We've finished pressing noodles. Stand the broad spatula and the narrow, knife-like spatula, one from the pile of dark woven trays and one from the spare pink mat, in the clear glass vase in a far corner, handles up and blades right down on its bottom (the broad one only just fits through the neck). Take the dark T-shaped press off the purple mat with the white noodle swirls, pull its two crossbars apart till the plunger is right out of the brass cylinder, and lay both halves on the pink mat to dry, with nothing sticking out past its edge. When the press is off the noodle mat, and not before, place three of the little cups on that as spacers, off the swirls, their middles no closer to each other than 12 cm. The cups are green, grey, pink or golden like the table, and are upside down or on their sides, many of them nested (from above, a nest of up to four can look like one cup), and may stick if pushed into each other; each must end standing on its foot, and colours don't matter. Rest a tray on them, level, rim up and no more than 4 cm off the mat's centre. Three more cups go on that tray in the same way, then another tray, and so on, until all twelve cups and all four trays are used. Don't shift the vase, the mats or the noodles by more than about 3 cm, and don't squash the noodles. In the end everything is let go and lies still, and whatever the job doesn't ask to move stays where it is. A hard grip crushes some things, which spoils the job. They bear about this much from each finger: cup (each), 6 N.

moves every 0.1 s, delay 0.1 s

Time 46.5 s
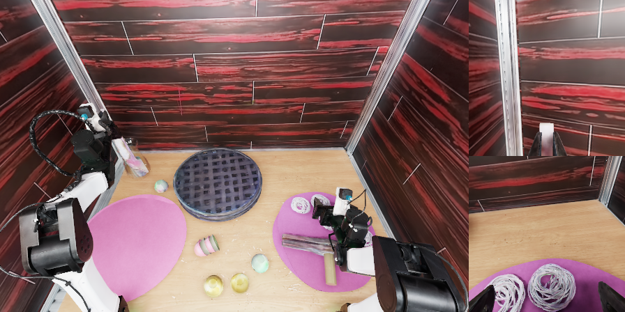C546 R580678361505527596599509492094 L383609410480474594598501521011

L499517500
L499526499
L499539500
L499549501
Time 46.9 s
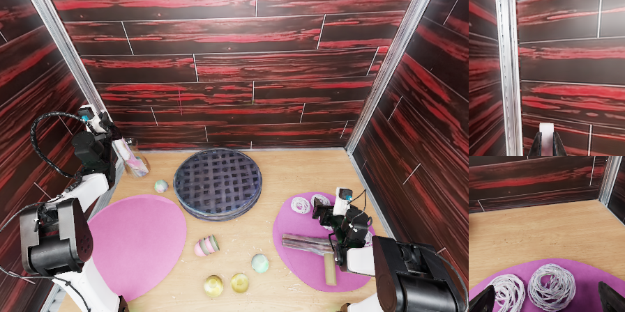C546 R580678361505527596599509492094 L383612409480473594598501521011

L498553503
L498554502
L499552501
L499549499
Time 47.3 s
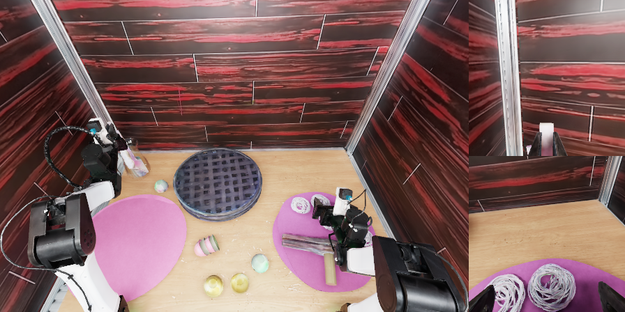C546 R580678361505527596599509492094 L383626410480475595598500521011

L499546499
L499547499
L499540499
L499534499499500500490
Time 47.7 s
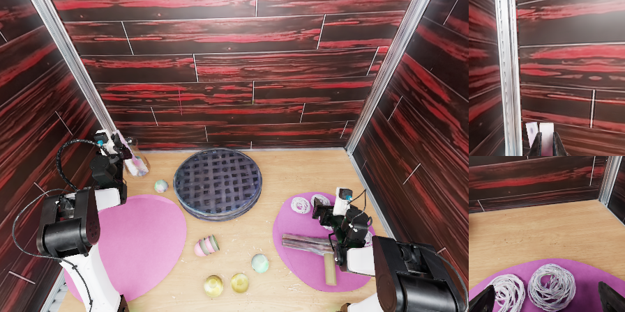C546 R580678361505527596599509492094 L383637410480474594598500521011

L500524498
L500518498
L500518498
L499519499
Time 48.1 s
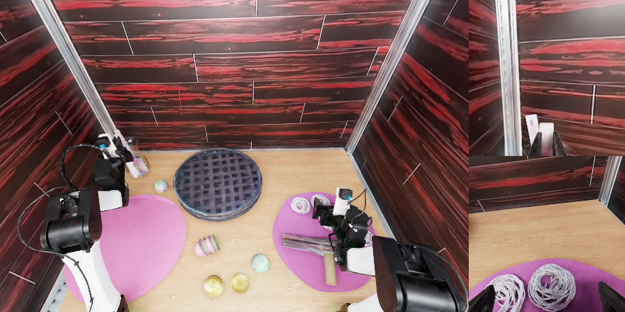C546 R580678361505527596599509492094 L383638410480472594598500521011

L499519499497500500529
L499520499497500500529
L499518499497500500523
L499514500
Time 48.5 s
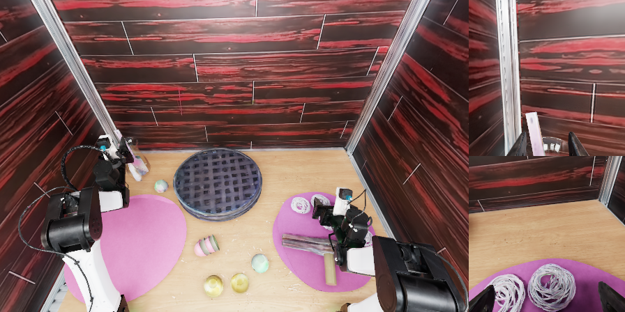C546 R580678361505527596599509492094 L383641410480473594598500521039

L499508500
hold
hold
hold
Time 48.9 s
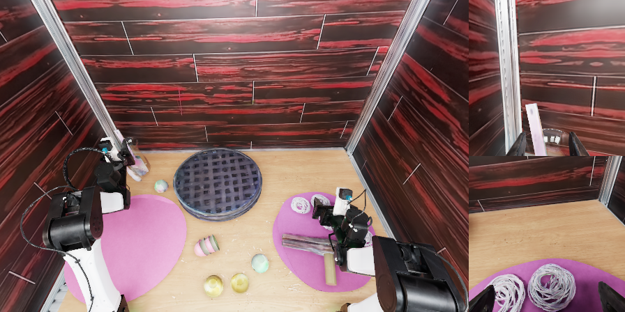C546 R580678361505527596599509492094 L383642410480474595598501521039

hold
L500501500500500500460
L500500500500500500460
L501500500500500500483
